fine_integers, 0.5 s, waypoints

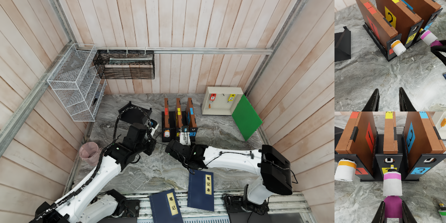R 274 -15 137, 78 -1 -63, -1 -100 1, 23. L 264 141 192, 59 -40 -70, -56 -83 -1, 27. Camera -106 90 878, 62 -3 -78, -4 -100 1
27387,-1546,13743,28244,-80,13469,2301,26376,14112,19205,25840,-8018,10906,2742

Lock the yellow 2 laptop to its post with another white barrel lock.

27528,-1051,13587,28286,-147,13499,0,26384,14088,19173,25775,-8047,10766,2772
